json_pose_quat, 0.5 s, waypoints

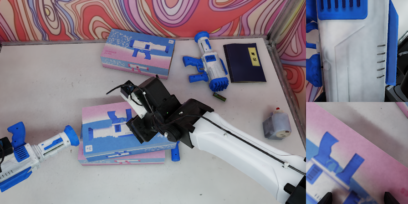R 323 0 151, 40 39 -83, 70 -72 0, 65. L 151 363 200, 8 -5 -100, -80 -60 -4, 59. Camera 20 -17 795, 49 -3 -87, -3 -100 2
{"right": {"position": [0.323, 0.000, 0.151], "rotation": [0.112, -0.886, -0.359, -0.273], "gripper": 0.065}, "left": {"position": [0.151, 0.363, 0.200], "rotation": [0.002, 0.894, -0.446, 0.048], "gripper": 0.059}}

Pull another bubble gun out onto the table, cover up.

{"right": {"position": [0.318, -0.026, 0.172], "rotation": [0.114, -0.877, -0.388, -0.259]}, "left": {"position": [0.236, 0.355, 0.255], "rotation": [-0.034, 0.871, -0.469, 0.142], "gripper": 0.018}}
